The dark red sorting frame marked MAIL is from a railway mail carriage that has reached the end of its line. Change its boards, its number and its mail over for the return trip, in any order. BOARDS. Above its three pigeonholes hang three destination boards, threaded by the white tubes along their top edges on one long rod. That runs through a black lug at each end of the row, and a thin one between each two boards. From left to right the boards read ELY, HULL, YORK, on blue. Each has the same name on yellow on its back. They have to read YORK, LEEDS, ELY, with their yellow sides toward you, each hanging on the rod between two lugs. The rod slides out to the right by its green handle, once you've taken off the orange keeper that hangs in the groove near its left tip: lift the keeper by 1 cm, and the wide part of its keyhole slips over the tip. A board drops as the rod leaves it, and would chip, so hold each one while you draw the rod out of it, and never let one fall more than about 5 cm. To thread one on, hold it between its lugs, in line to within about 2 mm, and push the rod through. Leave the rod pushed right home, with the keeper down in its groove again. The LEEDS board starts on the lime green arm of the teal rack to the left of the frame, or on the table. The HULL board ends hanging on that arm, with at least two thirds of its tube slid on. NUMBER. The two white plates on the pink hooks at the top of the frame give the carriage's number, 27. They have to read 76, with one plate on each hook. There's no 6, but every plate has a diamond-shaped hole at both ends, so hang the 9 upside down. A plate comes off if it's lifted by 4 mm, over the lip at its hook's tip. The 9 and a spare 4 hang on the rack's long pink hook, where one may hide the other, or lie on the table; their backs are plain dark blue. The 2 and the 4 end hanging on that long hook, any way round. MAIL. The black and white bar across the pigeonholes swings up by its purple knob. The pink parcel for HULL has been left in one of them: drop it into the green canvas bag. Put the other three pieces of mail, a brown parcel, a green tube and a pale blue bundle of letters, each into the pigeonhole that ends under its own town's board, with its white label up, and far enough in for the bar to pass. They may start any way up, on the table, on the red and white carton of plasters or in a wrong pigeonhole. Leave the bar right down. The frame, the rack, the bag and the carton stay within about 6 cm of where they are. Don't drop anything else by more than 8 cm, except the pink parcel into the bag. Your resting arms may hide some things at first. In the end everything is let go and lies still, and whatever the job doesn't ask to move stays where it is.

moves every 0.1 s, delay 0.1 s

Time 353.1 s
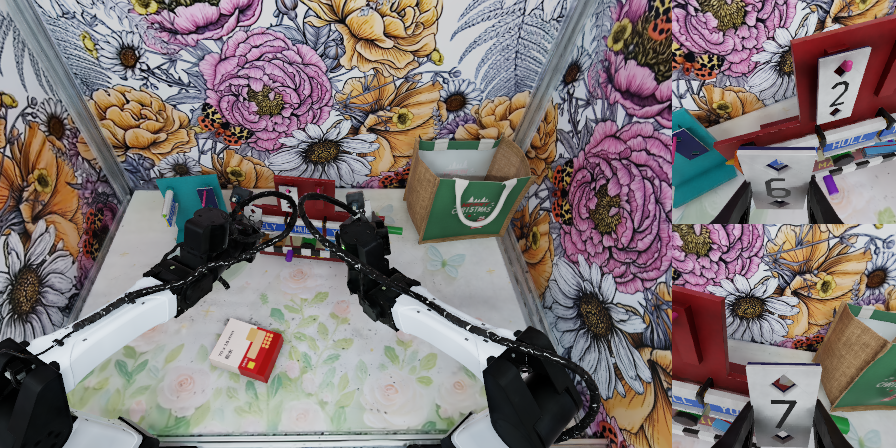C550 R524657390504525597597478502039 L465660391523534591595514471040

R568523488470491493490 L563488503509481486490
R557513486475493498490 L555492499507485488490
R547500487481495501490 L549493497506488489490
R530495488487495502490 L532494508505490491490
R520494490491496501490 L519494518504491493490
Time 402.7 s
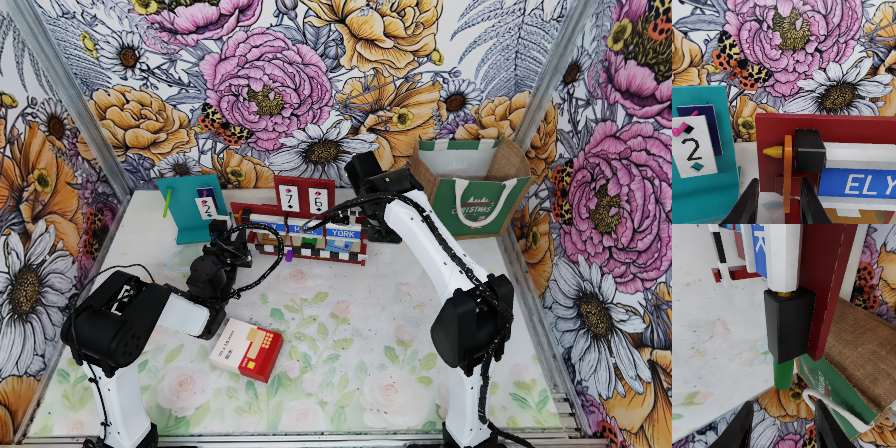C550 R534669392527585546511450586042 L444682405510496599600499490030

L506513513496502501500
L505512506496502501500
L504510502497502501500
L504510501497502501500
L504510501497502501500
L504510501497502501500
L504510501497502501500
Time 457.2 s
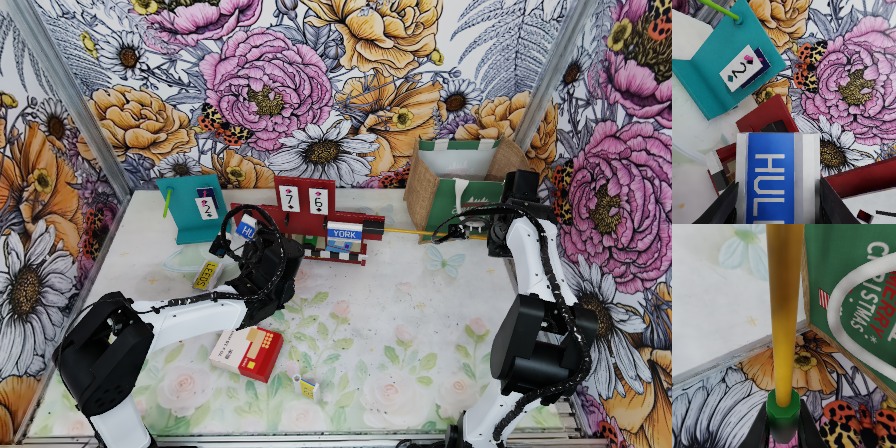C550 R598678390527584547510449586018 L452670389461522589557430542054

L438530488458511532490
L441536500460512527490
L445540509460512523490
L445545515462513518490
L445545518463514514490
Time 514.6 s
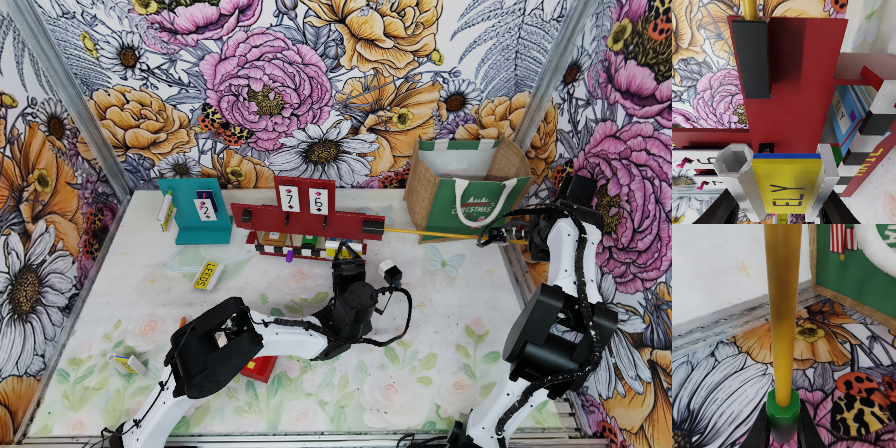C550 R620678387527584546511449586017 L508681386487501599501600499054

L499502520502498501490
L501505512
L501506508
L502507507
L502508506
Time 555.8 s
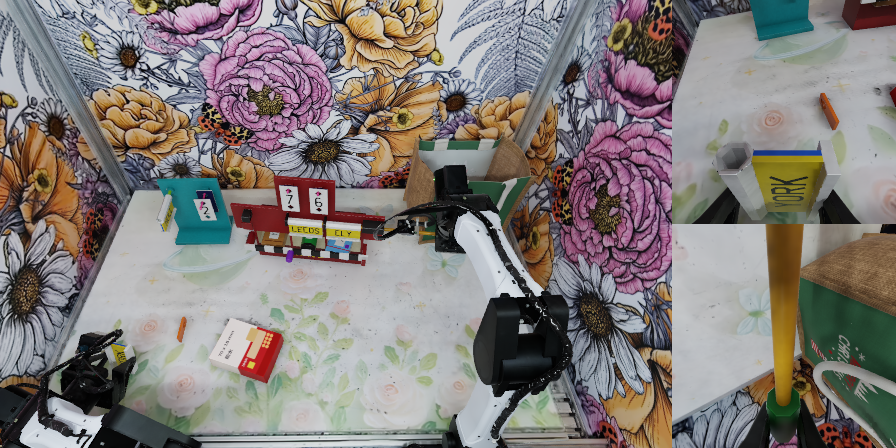C550 R571679393527584547510449585017 L392701331513552585597511479054

L480485515486504538490
L477477524492505545490
L476470538498506548490
L473464549503506549490
L471456562509504549490
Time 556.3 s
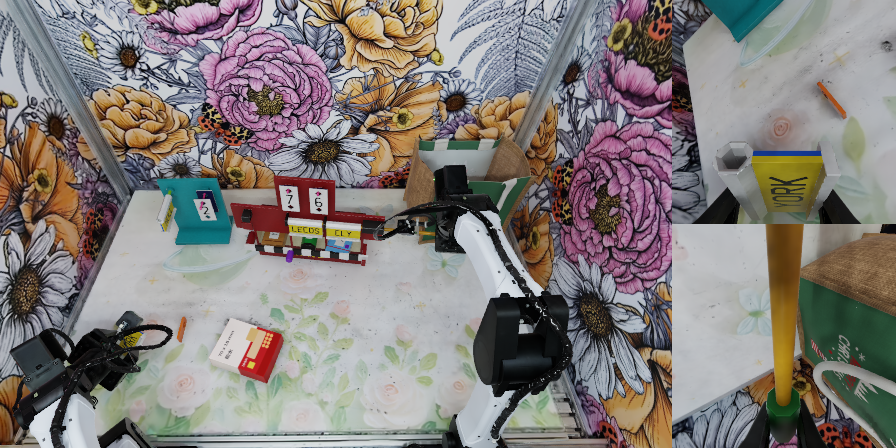C550 R571679393527584547510449585018 L395695341503566575572550453054

L470450571514502549490
L479446579520500546490
L488440583524499543490
L501439582528497538490
L509434580532495534490
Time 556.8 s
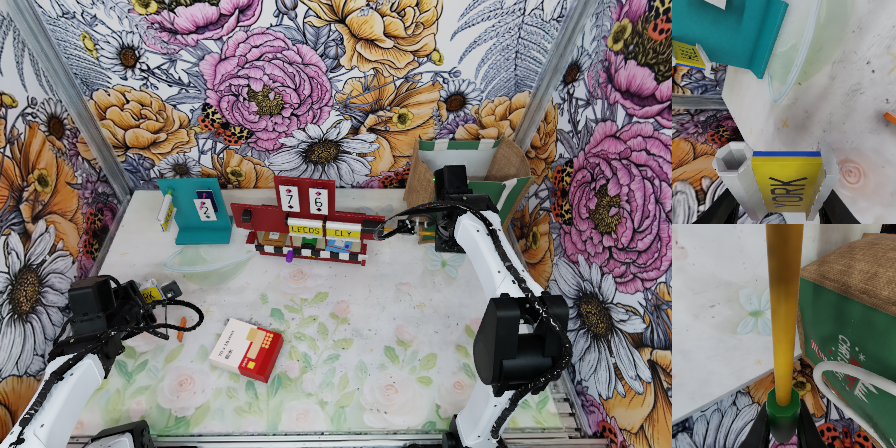C550 R571679393527584547510449585018 L398691364490560580536577447054

L523435572534494528490
L533437565535493522490
L543439553536491516490
L547442544537490512490
L554449529535489507490
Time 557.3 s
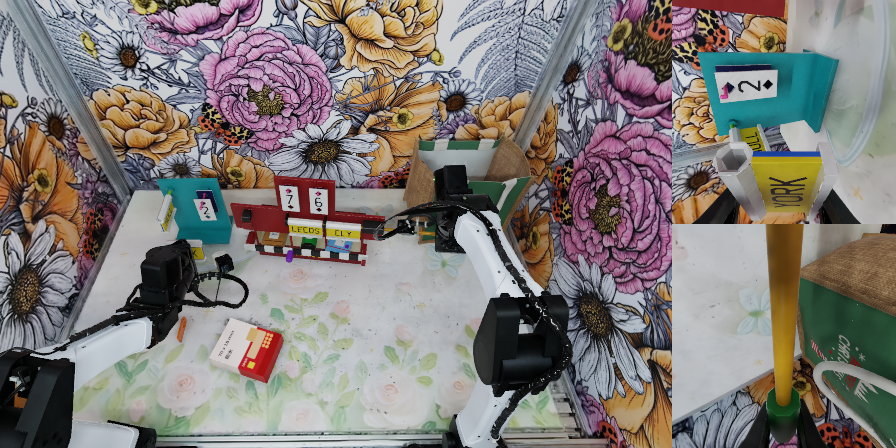C550 R571679393527584547510449585017 L419684389485535593505594466054

L558455518534489503490
L560468506529492499490
L560481499525494496490
L549488496519494495490
L542490496516494495490
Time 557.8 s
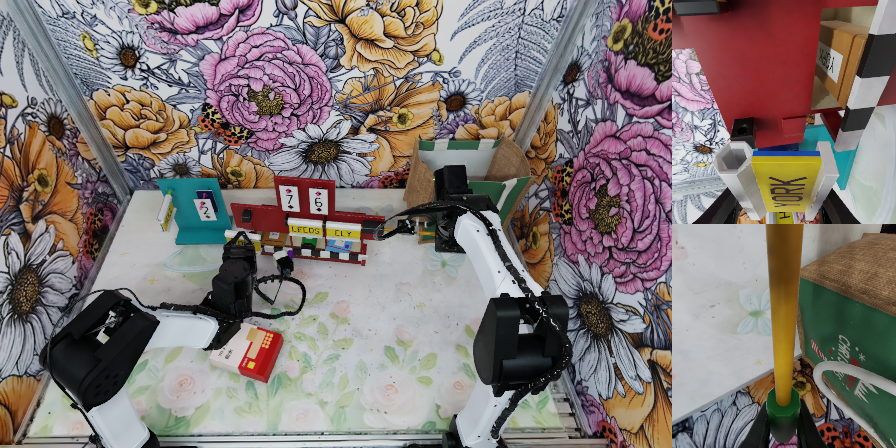C550 R571679393527584547510449585017 L454686393491511599494599488054

L523484506514493494490
L509481515512491493490
L496479517510491493490
L490480516509491493490
L486483510508491494490
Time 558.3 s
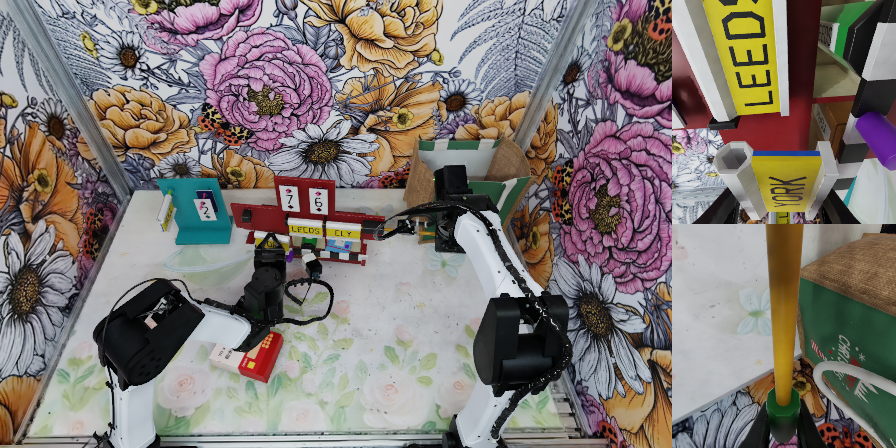C550 R571679393527584547510449585017 L465685395492504600495600495054

L486487508507492495490
L487488505506492495490
L488487504506493495490
L488486504506493495490
L488486504506493495490
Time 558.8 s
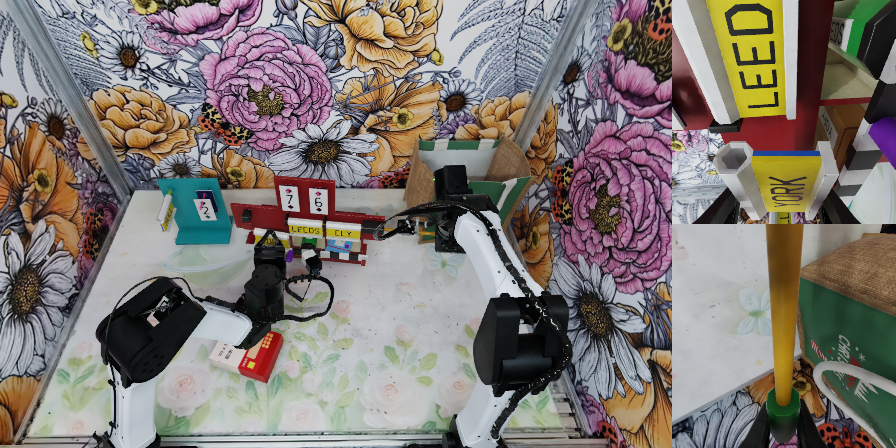C550 R571679393527584547510449585018 L464685397490503599496600496054

L489488503505493496490
L492492502504495497490
L496496500502497498490
hold
hold
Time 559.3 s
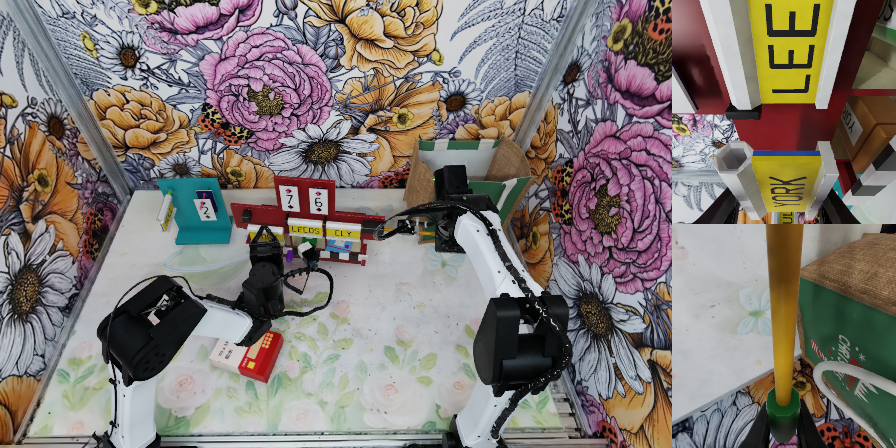C550 R571679393527584547510449585017 L461682397484499599500600501054

hold
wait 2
L501501505
L502502510499502501490
L501501513
L501502514499501501490
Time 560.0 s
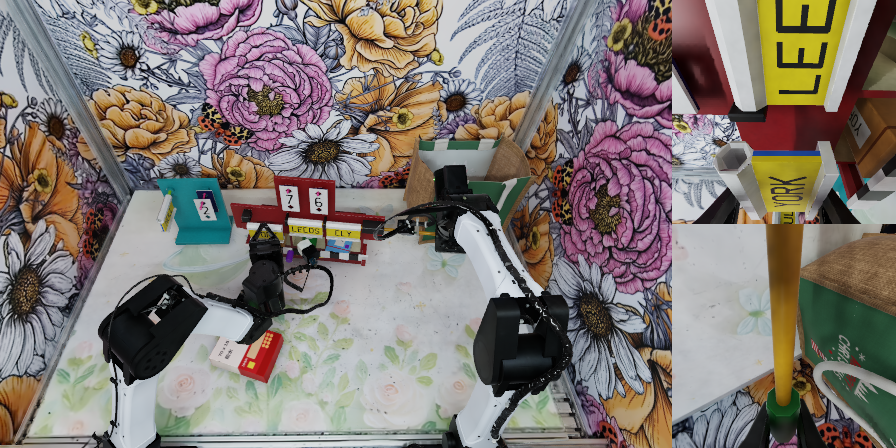C550 R571679393527584547510449585017 L461681400483498598501600502054

L503504509
L504506505498502502490
L504507503498503502490
L504507503498503502490
L504507503498503502490
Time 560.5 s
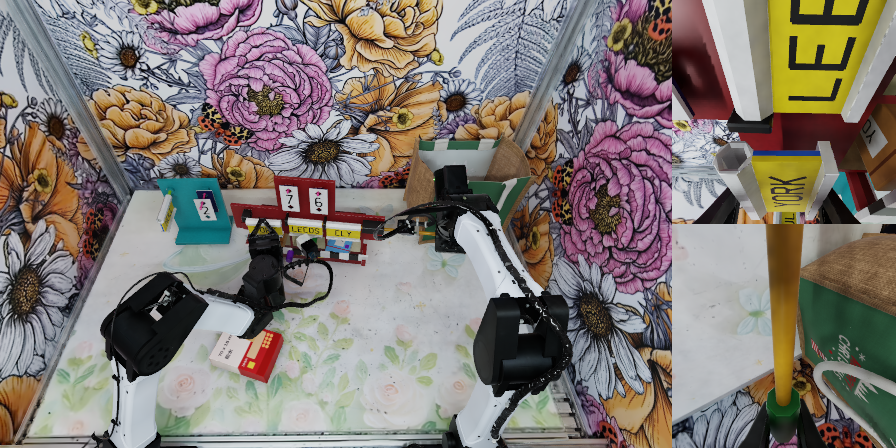C550 R571679393527584547511449586017 L461680401482497598502600503054

L504507503498503502490
L504507503497503502490
L504506503497503502490
L505507498497503502490
L506507494497503502490
L506507494497503502490
L506507495497503502490
L505507495497503502490
L505507495497503502490
L506507495497503502490
L506507494497503502490
L504507495497503502490
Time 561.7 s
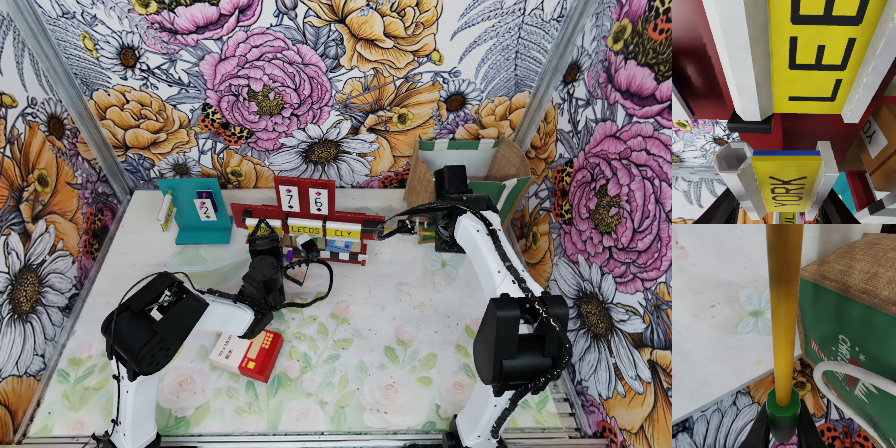C550 R571679393527584547511449586017 L461681401482498598501600502054

L503504496498502502490
L501497497
L500492498502499498490
L498492499503499498490
L497492499503499498490
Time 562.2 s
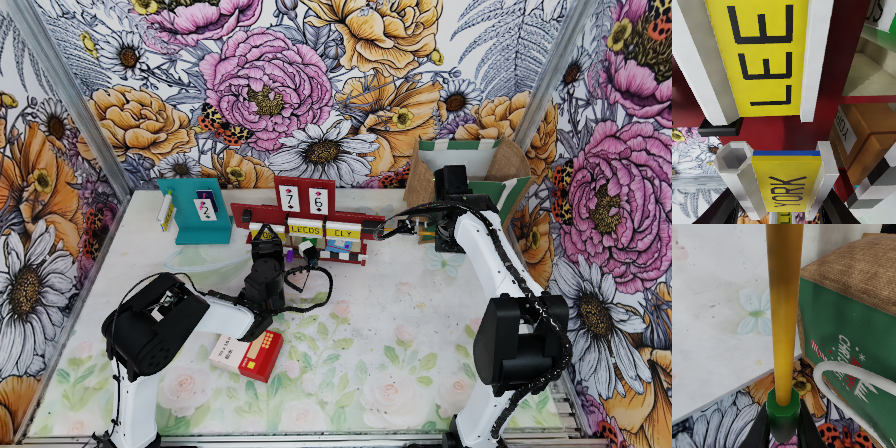C550 R571679393527584547511449586017 L462684400485501599498600498054

L497492499503499498490
L497492500502499498490
L497493500502499498490
L498494500
L498496500
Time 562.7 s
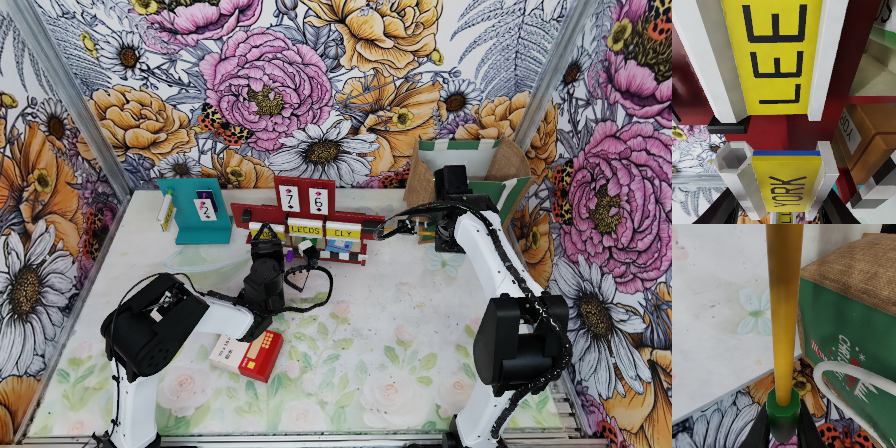C550 R571679393527584547511449586017 L462682400485500599499600500054

L499498500
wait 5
L498500504
L497499509500499500490
L499499508
L499499508
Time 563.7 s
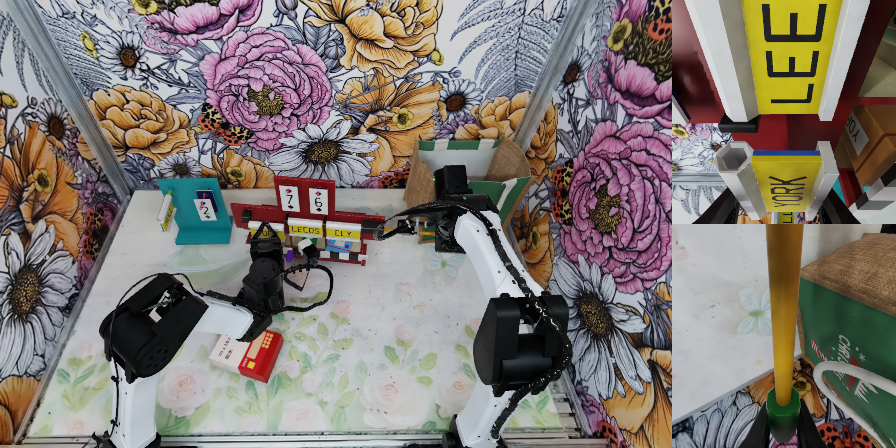C550 R571679393527584547511449586017 L462682400485499599500600501054

L499500507
L499501506
L499503505
L500505503
L500507502
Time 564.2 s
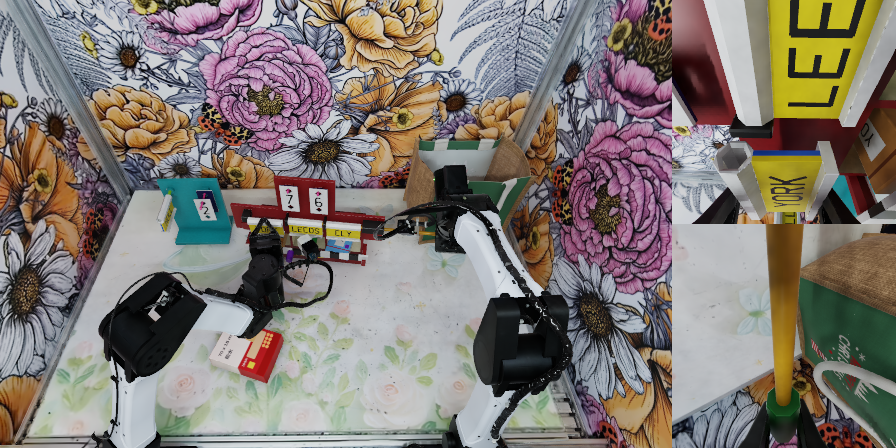C550 R571679393527584547511449586017 L461680402484498599501600502054

L500506502
L500506501
L500506501
L500506501
L500504500
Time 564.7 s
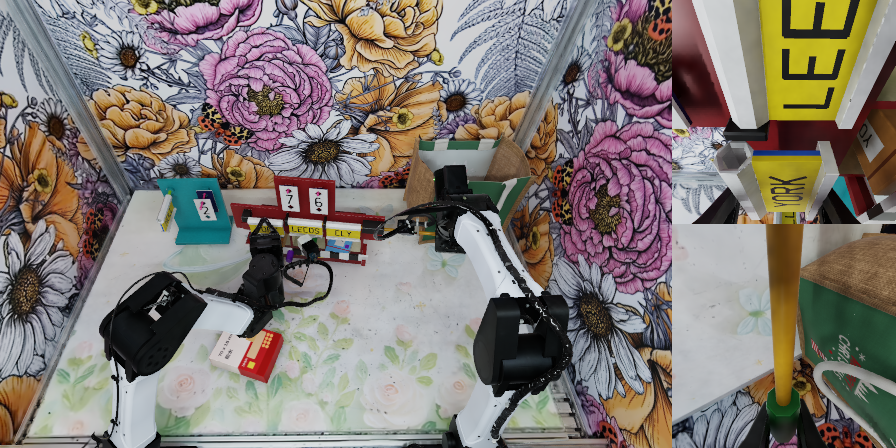C550 R571679393527584547511449586017 L461681402484499599500600501054

hold
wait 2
L501500503
L502501507500500501490
L503501509
L503501510
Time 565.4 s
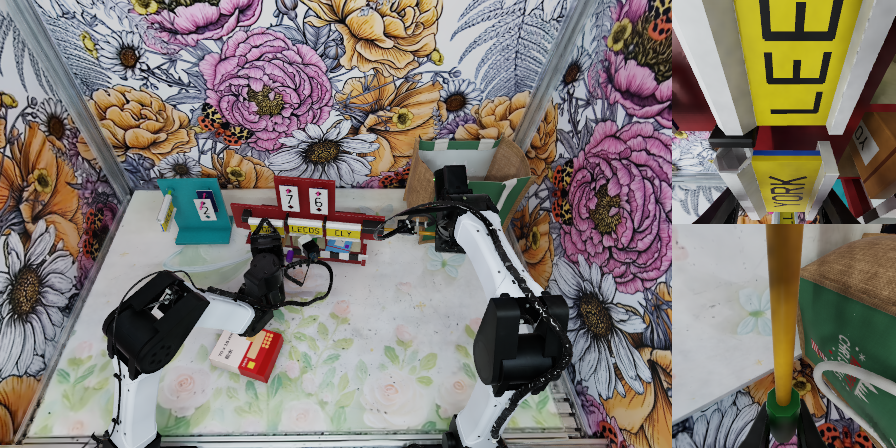C550 R571679393527584547511449586017 L462682403484499599500600501054

L502500507
L502500504
L502500501
hold
hold
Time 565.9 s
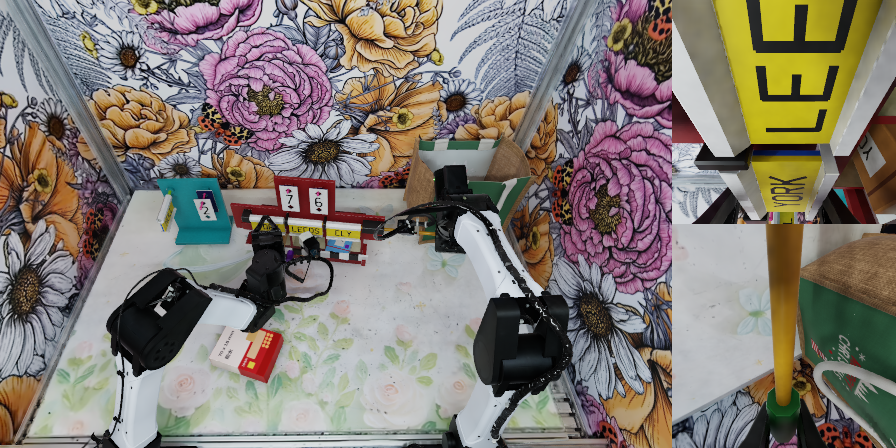C550 R571679393527584547511449586017 L462682405484499599500600501054

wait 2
R495500500500501500490
R490500500500502500490
R485500500
R482500501
R481500503
R475501504500499501490
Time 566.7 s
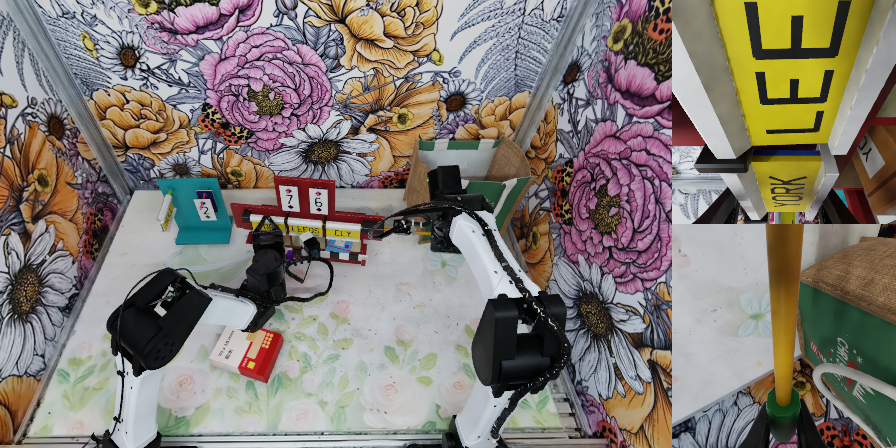C550 R569678393528584547511449585017 L462682405484499599499600501054

R476500504
R479500503500499503490
R488500502499499503490
R491500502499499503490
R491500502499499503490
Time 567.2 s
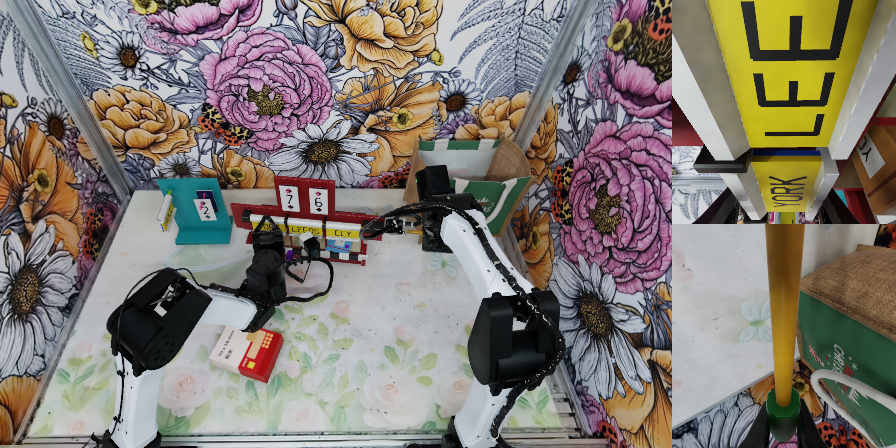C550 R565678393529583547510448585018 L462682405484499599499600501054

R491501502499499503490
R492500502
R492500502
R492500502
R485501502
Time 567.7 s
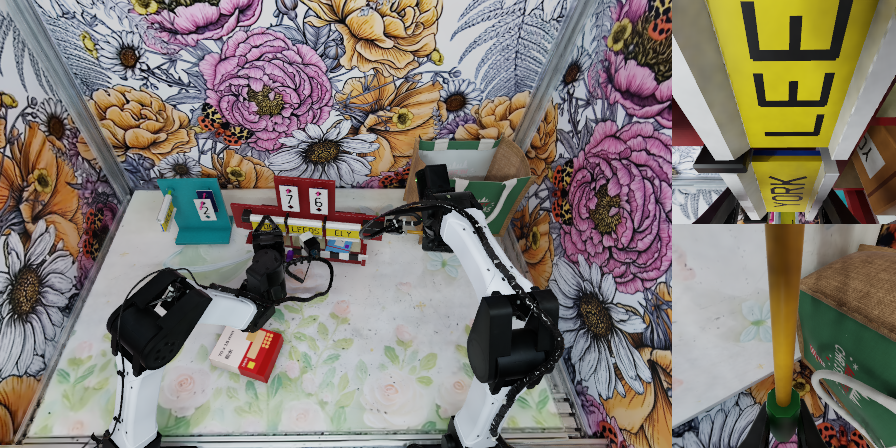C550 R565678393529584546511449585018 L462682405484499599499600501054

R479501501500501502490
R472501502
R465501503500501503490
R458501504501499505490
R457501504501499506490
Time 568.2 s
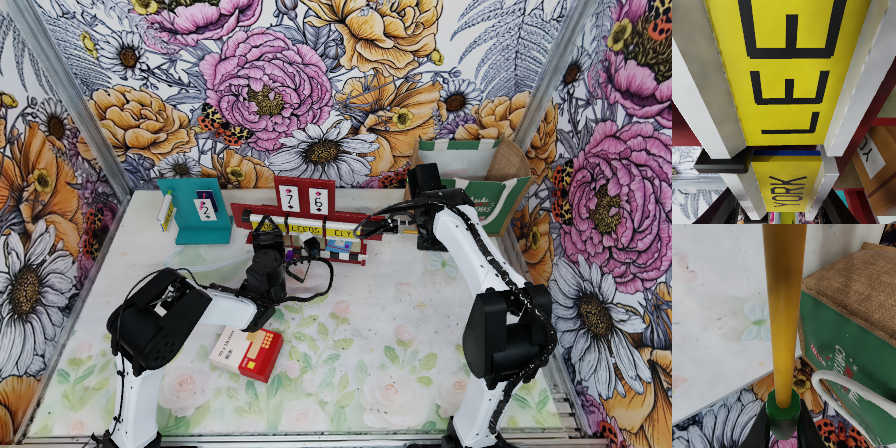C550 R557679394531583546510449585018 L462682405484499599499600501054

R470501501500500504490
R475501501499500503490
R475501501
R473501501
R474501501
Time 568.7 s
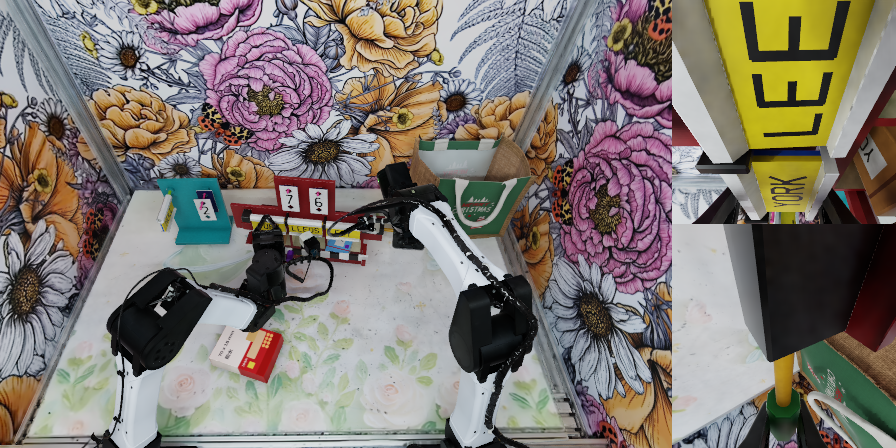C550 R548679395529584546511449585018 L462682405484499599499600501054

R474501501
R473500502
R472500504500499502490
R481500503
R490500501
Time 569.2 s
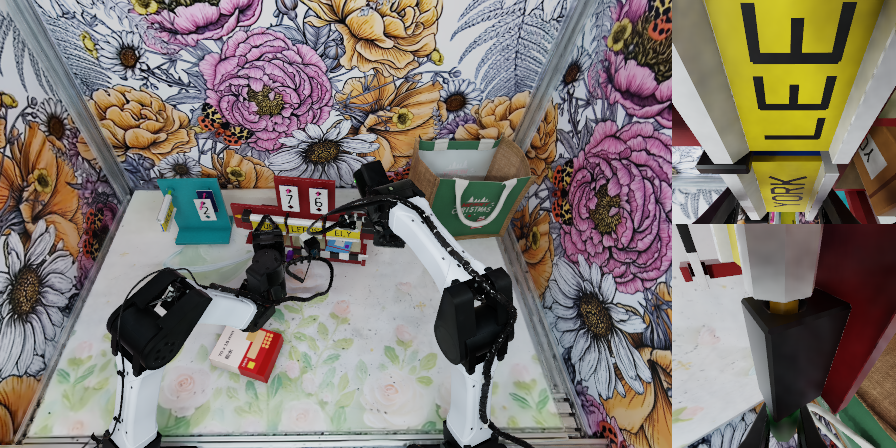C550 R538679396528584546510449585018 L462682405484499599499600501054

R495500501
R495500501
R495500501
R495500501
R495500501
R495500501
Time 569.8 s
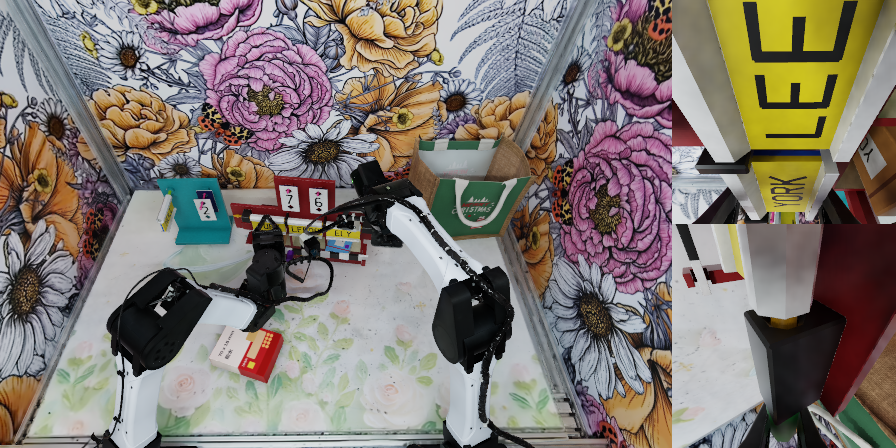C550 R538679396528584546511449586017 L462682405484499599499600501054

R495500501 L500501499500500500522
R495500501 L500501499500500500522
R495500501 L501499496501500499515
R496500501 L501498493502499498500
R496500501 L500498481501498498500
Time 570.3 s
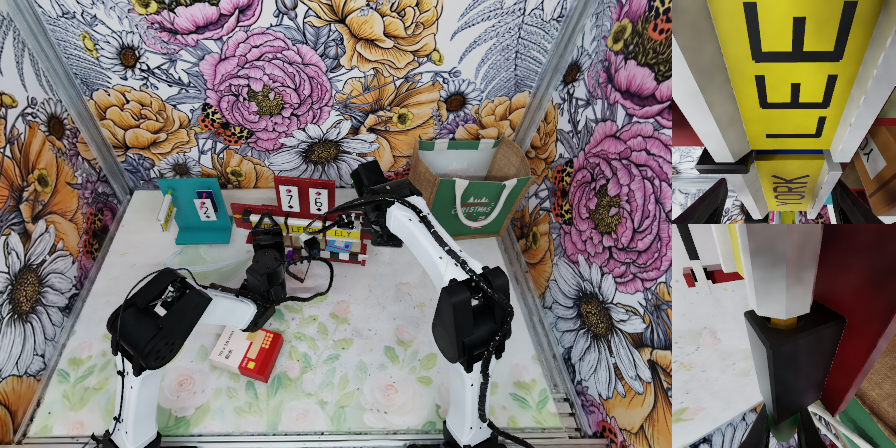C550 R538679396528584546511449586017 L462682405484499599499600501074

R495500501 L498497469501497497500
R495500501 L500512460493500497500
R496500501 L500516459487502496500
R496500501 L484509466483500489500
R496500501 L468506473479498485500
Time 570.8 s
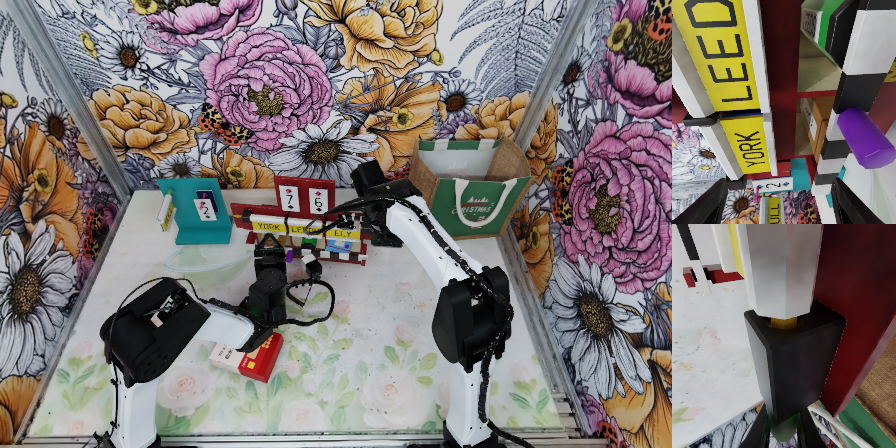C550 R538679396528584546511449586017 L464690392488512599498599488074

R496500501 L455507469476495481500
R496500501 L448512463474492479500
R496500501 L446524450470488478500
R496500501 L446533440467486478500
R496500501 L448534437466482476500
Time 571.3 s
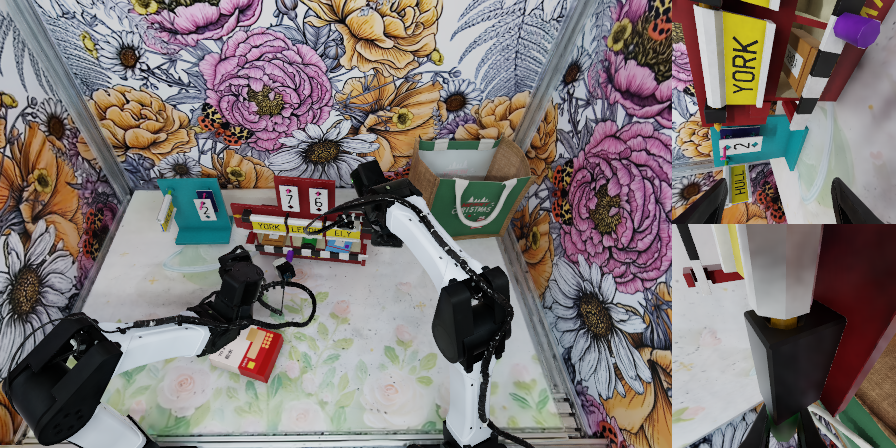C550 R538679396528584546511449586017 L447689379487541590526589463074

R496500501 L450531437466479474500
R496500501 L452531439463473472460
R496500501 L454531441461469471460
R496500501 L458529447459462471473
R496500501 L462527449457457471494
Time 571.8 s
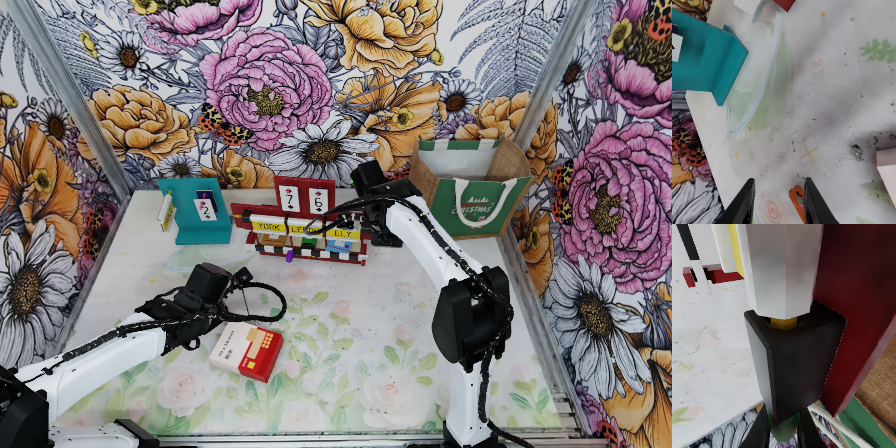C550 R538679396528584546511449586017 L427698361482579559567554448033

R496500501 L468519456459454471500
R496500501 L472512460460454472500
R496500501 L478504472469458475500
R496500501 L482498482477462478500
R496500501 L489504485483472485500
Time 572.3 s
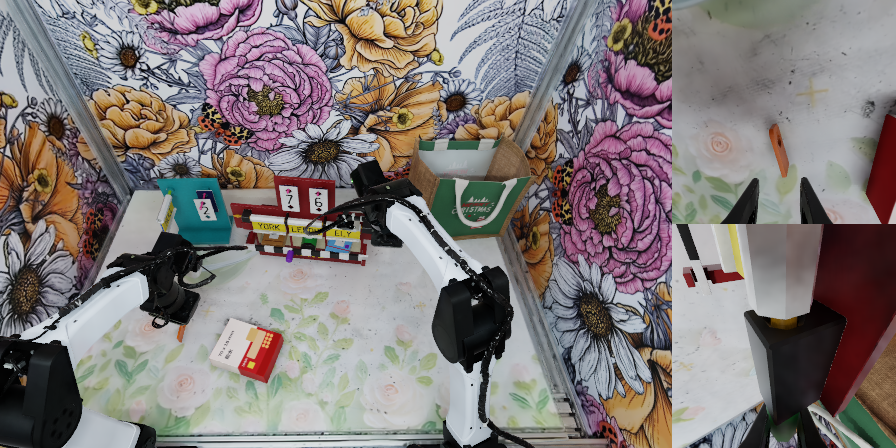C550 R538679396529584546511449586017 L415703355490598517597514480030

R496500501 L494511484487480489500
R496500501 L499514482489489494500
R496500501 L500513483491494496500
R496500501 L499510483493497498500
R496500501 L498507485494497499500
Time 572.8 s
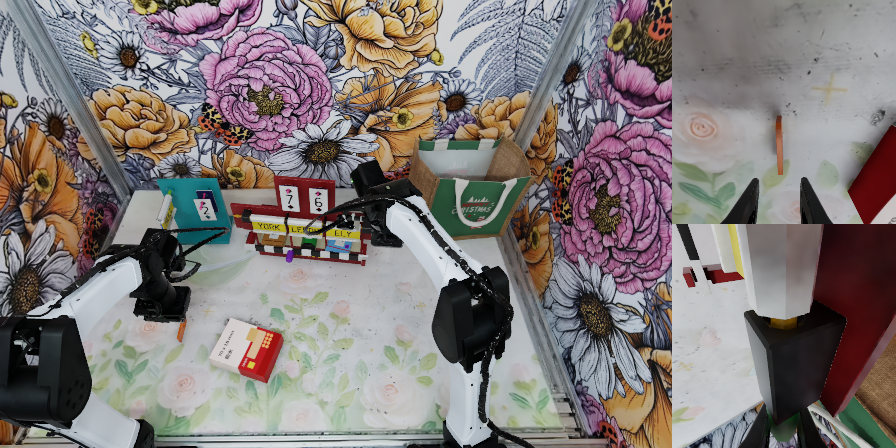C550 R538679396529584546511449586017 L413707353499600504600501499030

R496500501 L498504488495498500500
R496500501 L498502490496498500500
R496500501 L498502490496498500500
R496500501 L498502490496498500500
R496500501 L498502491497499500500
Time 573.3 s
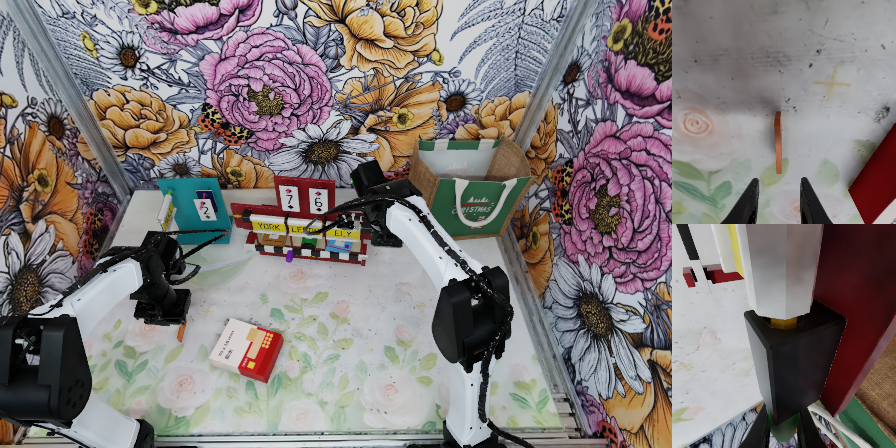C550 R538679396529584546511449586017 L413707352499600503600501500030

R496500501 L498501493
R496500501 L499500495
R496500501 L500498498
R496500501
R496500501
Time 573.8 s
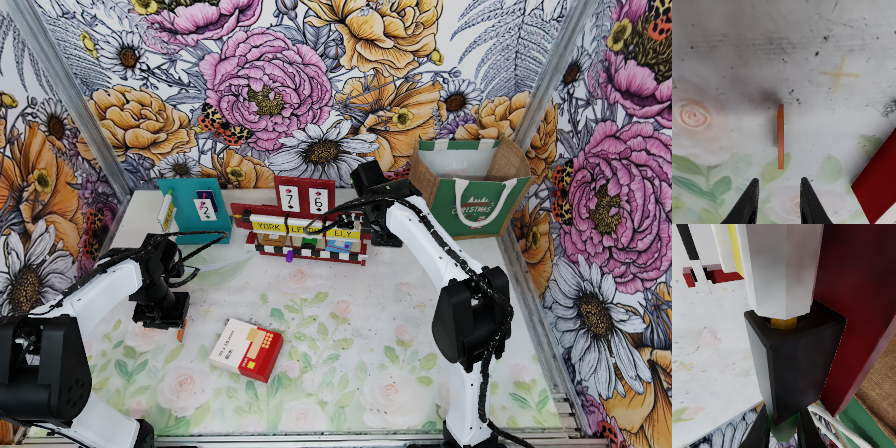C550 R538679396529584546511449586017 L412708350499600500600501501030

R496500501
R496500501
R496500501
R496500501
R496500501
R496500501
R496500501
R496500501
R496500501
R496500501
R496500501 L500509505502500500500
R496500501 L500520509504500500500
R496500501 L500527507503500500500
R496500501 L500530504
R496500501 L500529501499500500500
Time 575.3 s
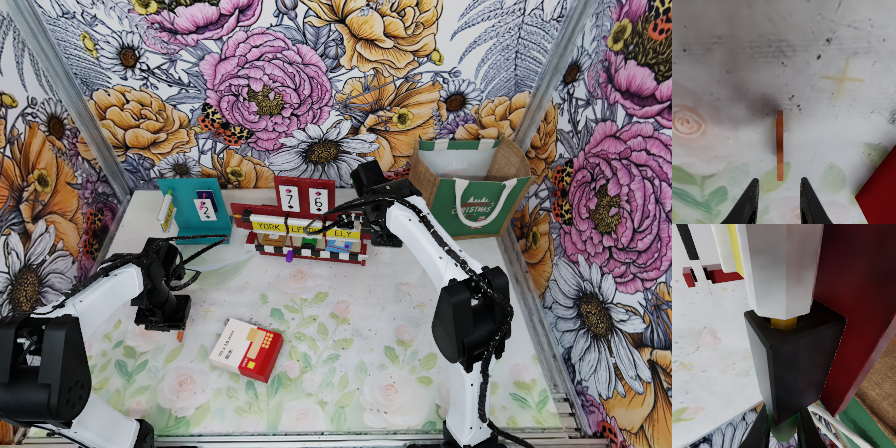C550 R538679396529584546511449586017 L412712351499600503600501501030

R496500501 L500529497496500500500
R496500501 L499523496496500500500
R496500501 L499516497
R496500501 L499511498
R496500501 L499510499
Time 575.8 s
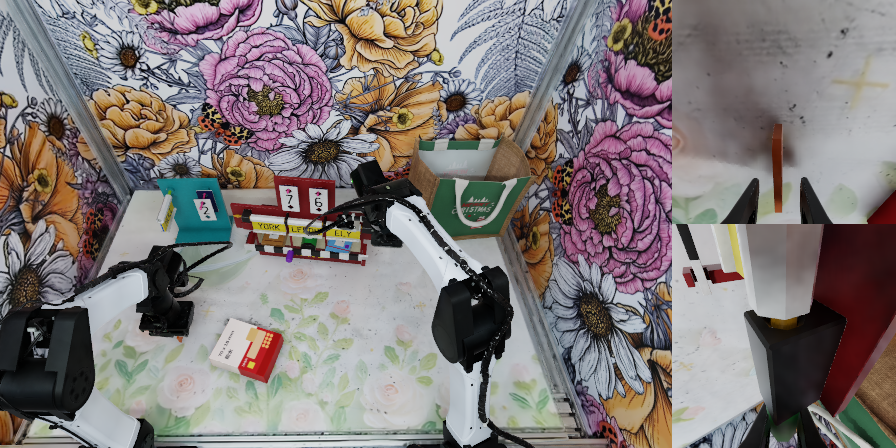C550 R538679396529584546511449586017 L412717350499600502600501501030

R496500501 L499510498
R496500501 L499510497
R496500501 L499508497
R496500501 L499505497
R496500501 L500502499
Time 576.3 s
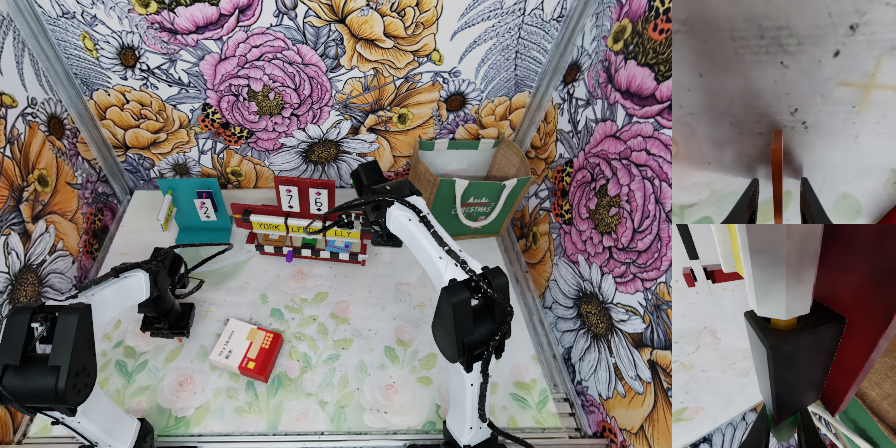C550 R538679396529584546511449586017 L412719350499600500600501501030

R496500501
R496500501 L500500500500500500470
R496500501 L500500500500500500470
R496500501 L500500500500500500489
R496500501
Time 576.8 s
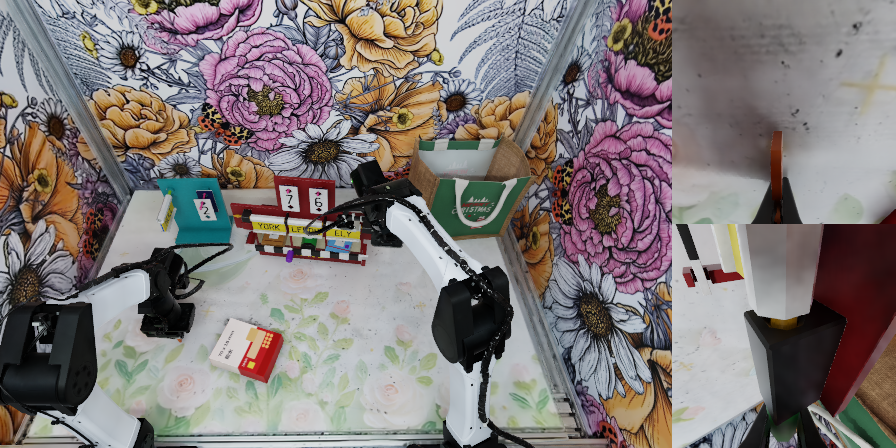C550 R538679396529584546511449586017 L412719350499600500600501501004

R496500501
R496500501
R496500501
R496500501
R496500501
R496500501
R496500501
R496500501
R496500501
R496500501
R496500501 L500486498
R496500501 L500471496
R496500501 L503457521511501500497
R496500501 L507445549525502500497
R496500501 L510459573535504501497
R496500501 L512477585540504502497
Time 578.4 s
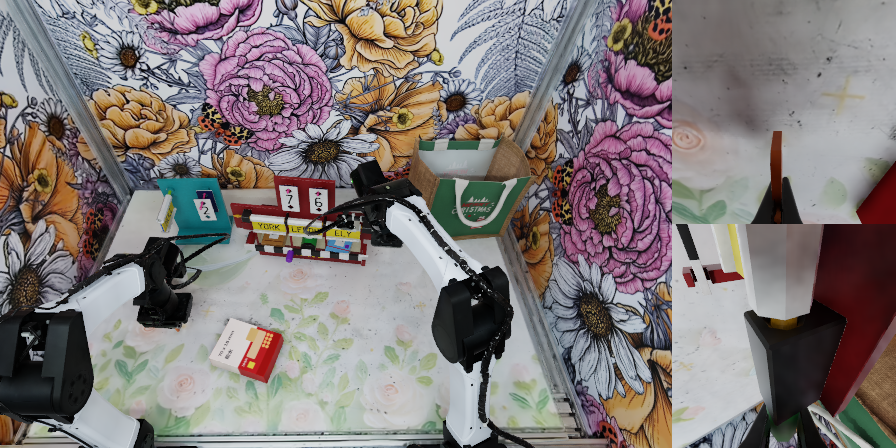C550 R538679396529584546511449586017 L413709358499599514600501501004

R496500501 L516485590543505502497
R496500501 L517485592546505503497
R496500501 L519476588549505502497
R496500501 L521463587552504501497
R496500501 L524448580554504500497
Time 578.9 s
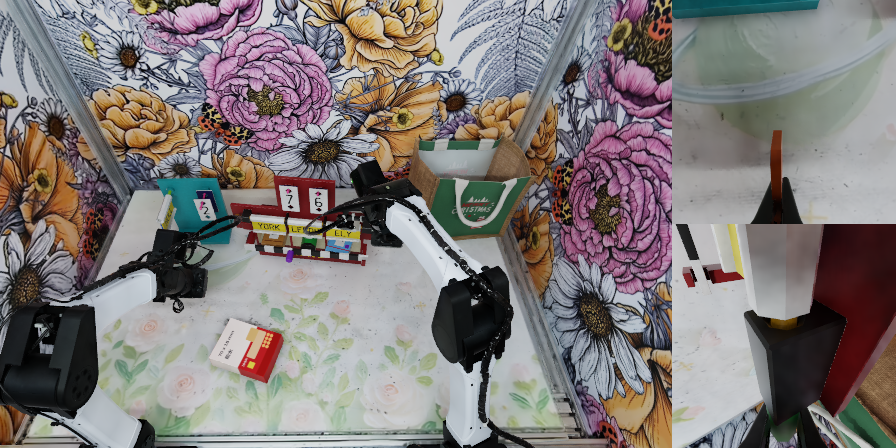C550 R538679396529584546511449586017 L419710384501583556600502495004

R496500501 L525437574555503498497
R496500501 L526429560555503497497
R496500501 L525424548554503496497
R496500501 L523427534550502495497
R496500501 L521430523546502493497
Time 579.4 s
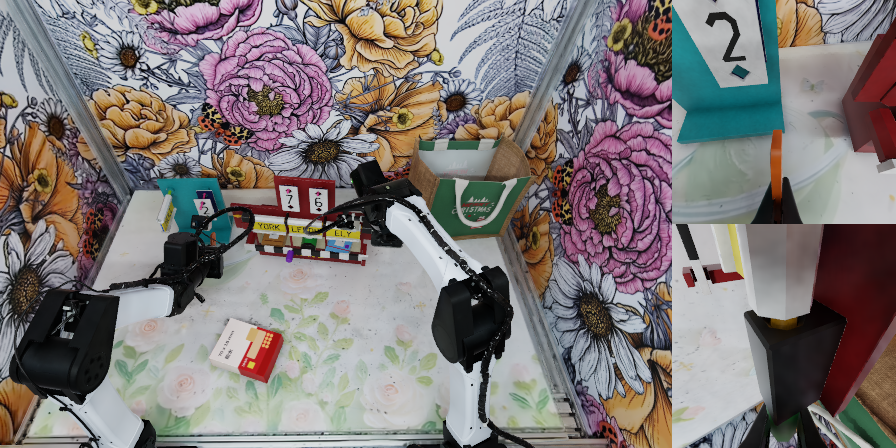C550 R538679396529584546511449586017 L428698403507543590600502491004

R496500501 L517441514537501494497
R496500501 L514451508530500495497
R496500501 L517460508523500496497
R496500501 L522468509518500497497
R496500501 L522474508513500497497
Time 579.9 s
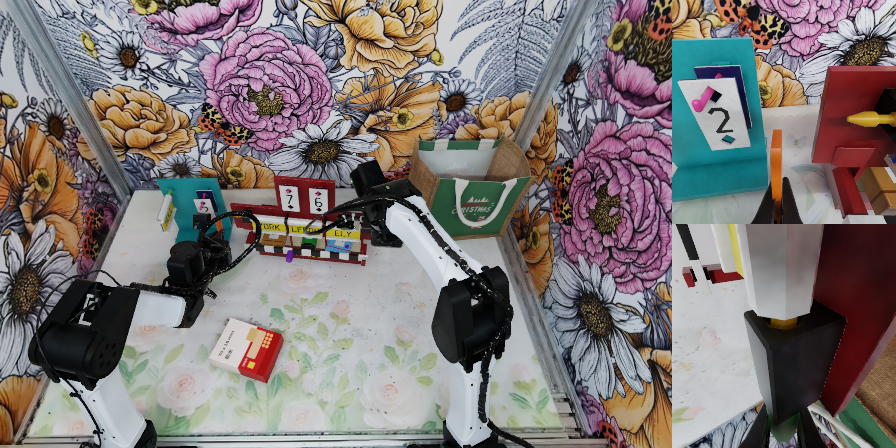C550 R538679396529584546511449586017 L433689406511519598599501489004

R496500501 L519473509511500497497
R496500501 L512470509511500497497
R496500501 L506471509511499497497
R496500501 L504475507509499498497
R496500501 L504477506509499498497
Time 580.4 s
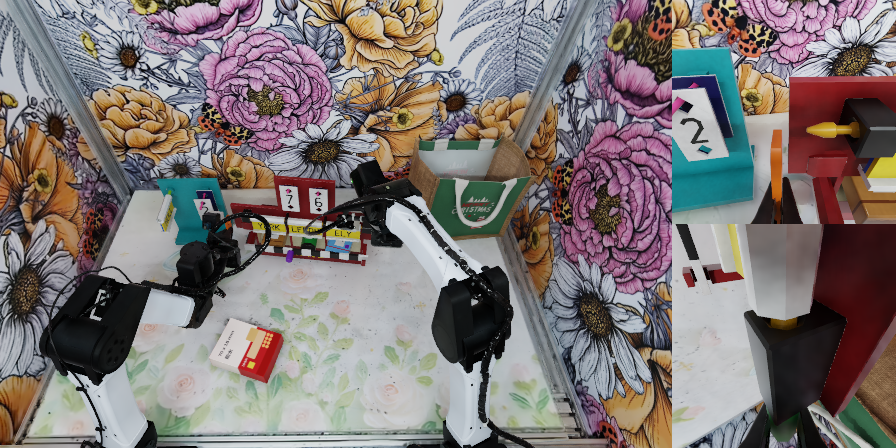C550 R538679396529584546511449586017 L438689407512516598599501488004

R496500501 L504477506509499498497
R496500501 L504477506508499498497
R496500501 L504479505507499498497
R496500501 L503486502505500498497
R496500501 L501492500503500499497
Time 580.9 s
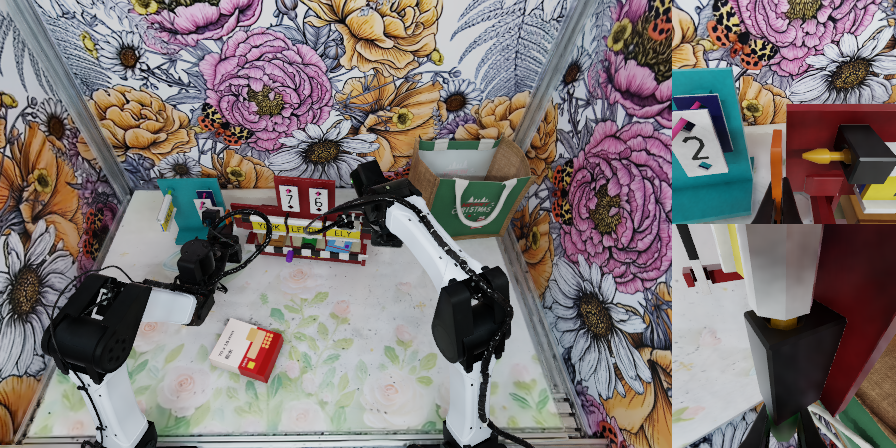C550 R538679396529584546511449586017 L439684408512510599599500488004

R496500501 L500497500
R496500501
R496500501
R496500501
R496500501
R496500501 L504501499
R496500501 L507501498499499500497
R496500501 L509501498
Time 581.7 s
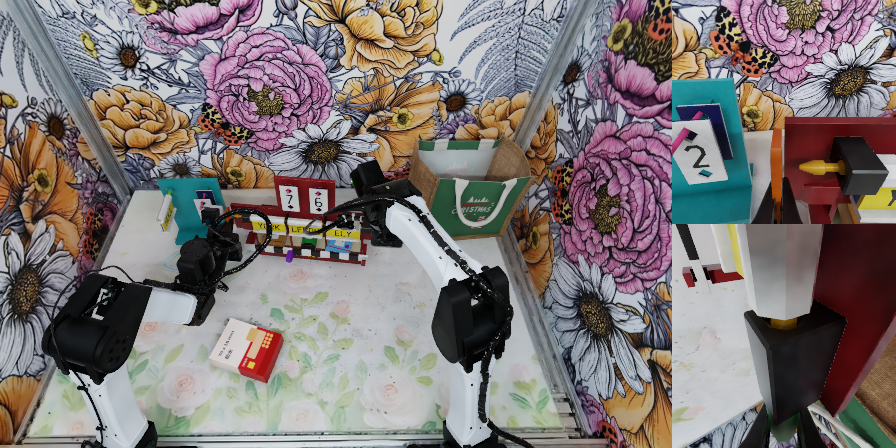C550 R538679396529584546511449586017 L440683408512507599599500488004

R496500501 L510501498
R496500501 L508501499
R496500501 L509501500499500500497
R496500501 L508500500
R496500501 L507500501
